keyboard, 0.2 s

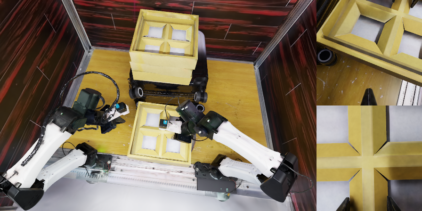R 82 759 254, -44 89 11, 15 -4 99, 45. L -146 704 289, 68 71 18, 26 0 -97, 0. Camera 914, 1 89 46, 100 -1 0

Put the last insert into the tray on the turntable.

R> d1 f6 w1 x4
